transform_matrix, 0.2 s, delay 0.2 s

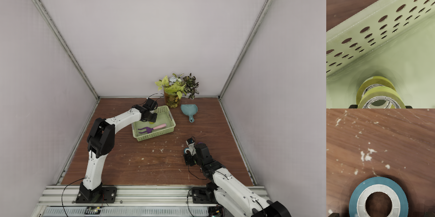R 221 -224 18, 58 23 -78, 36 -93 -1, 75. L 475 37 61, 47 -11 -88, -24 -97 -1, 42. Camera -53 -64 794, 65 2 -76, 0 -100 -2
right matrix: 0.732 0.359 0.579 0.221 0.277 -0.933 0.227 -0.224 0.622 -0.006 -0.783 0.018; gripper: 0.075
left matrix: 0.849 -0.239 0.471 0.475 -0.213 -0.971 -0.108 0.037 0.483 -0.009 -0.875 0.061; gripper: 0.042

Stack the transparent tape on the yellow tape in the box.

right matrix: 0.714 0.366 0.596 0.229 0.278 -0.930 0.238 -0.218 0.642 -0.005 -0.766 0.013; gripper: 0.076
left matrix: 0.846 -0.247 0.472 0.477 -0.219 -0.969 -0.115 0.040 0.485 -0.006 -0.874 0.045; gripper: 0.028
